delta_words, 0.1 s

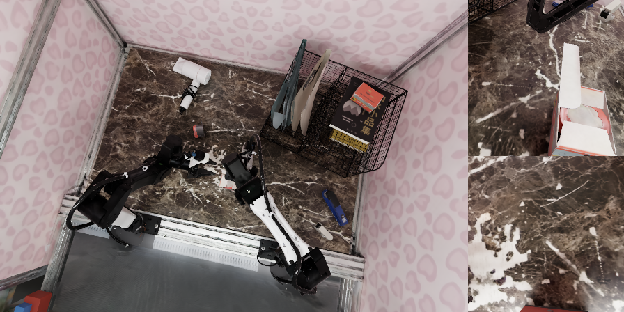R 13 943 129, -11 89 44, 95 22 -23, 0. L -86 989 127, 94 31 -17, -10 -23 -97, 36. Camera 1068, 0 98 18, 100 0 0

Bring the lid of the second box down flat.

R right 0 L left 1 up 2 tipaway 0
